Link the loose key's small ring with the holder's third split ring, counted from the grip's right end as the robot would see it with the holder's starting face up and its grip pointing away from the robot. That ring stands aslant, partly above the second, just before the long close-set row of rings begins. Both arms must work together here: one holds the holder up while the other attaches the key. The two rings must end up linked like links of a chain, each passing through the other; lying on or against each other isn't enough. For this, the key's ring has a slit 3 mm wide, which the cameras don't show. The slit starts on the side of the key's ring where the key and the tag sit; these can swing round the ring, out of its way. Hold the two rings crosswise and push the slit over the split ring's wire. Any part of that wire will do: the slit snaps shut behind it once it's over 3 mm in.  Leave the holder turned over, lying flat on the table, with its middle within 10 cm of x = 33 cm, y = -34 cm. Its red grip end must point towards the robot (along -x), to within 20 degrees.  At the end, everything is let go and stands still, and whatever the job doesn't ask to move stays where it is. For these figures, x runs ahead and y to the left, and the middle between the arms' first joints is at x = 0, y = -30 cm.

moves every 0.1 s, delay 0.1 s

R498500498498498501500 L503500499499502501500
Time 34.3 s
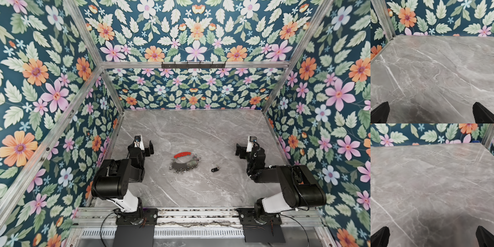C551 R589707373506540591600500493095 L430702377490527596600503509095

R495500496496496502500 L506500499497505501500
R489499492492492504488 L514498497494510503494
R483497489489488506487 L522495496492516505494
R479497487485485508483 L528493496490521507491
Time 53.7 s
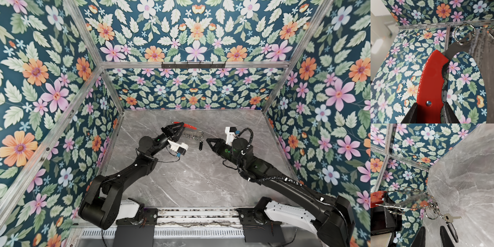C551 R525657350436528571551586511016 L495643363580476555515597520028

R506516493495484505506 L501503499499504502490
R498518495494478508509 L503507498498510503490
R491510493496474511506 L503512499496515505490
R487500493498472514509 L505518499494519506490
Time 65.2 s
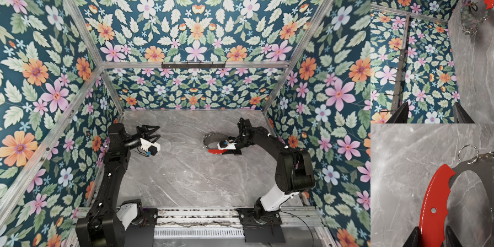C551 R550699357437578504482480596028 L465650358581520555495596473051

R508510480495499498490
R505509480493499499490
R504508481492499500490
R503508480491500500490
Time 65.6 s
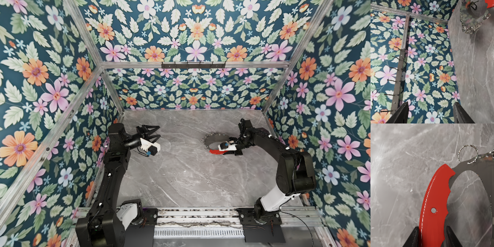C551 R552700357439579507480476595028 L465650358581520555495596473051

R503508480491500500490
R503507479490500500490
R503506481491500501490
R502503485493500501490
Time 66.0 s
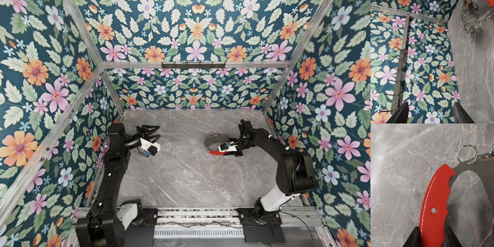C551 R553701355440580504479479596028 L465650358581520555495596473051

R500501489495500501490
R498499493497500501490
R498498496
R498499498
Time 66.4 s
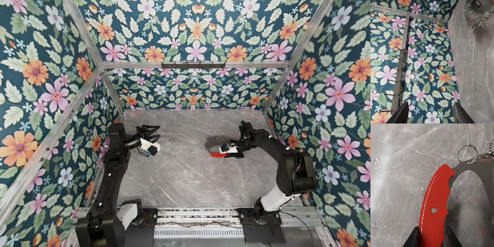C551 R553702353440580502480482596028 L465650358581520555495596473051

R498499499
R498500500
hold
hold
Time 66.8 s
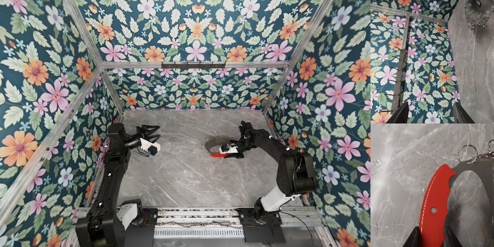C551 R553702352439579501480483596028 L465650358581520555495596473051

hold
hold
hold
hold
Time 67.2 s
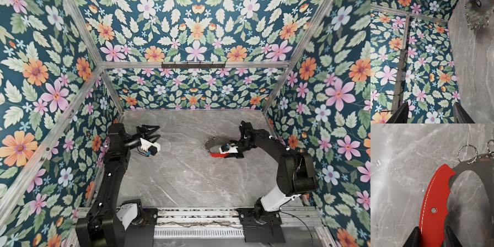C551 R553702352439579501480483596028 L465650358581520555495596473051

hold
hold
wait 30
R495503499
R491507499
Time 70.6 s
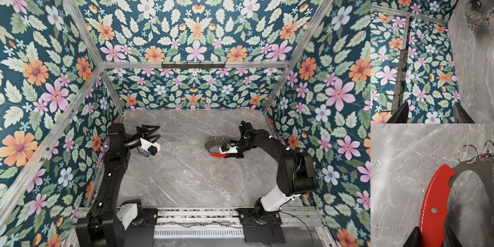C551 R553702352439579501480483597028 L465650358581520555495596473051

R480515498
R470522499
R475518502
R474519506
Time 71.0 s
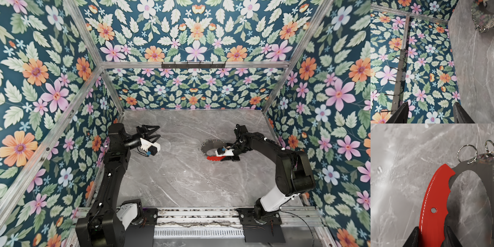C551 R545708348439579496478487597028 L465650358581520555495596473051

R473520510504502499490
R474519510504502499490
R474520509504501499490
R478517510505503499490
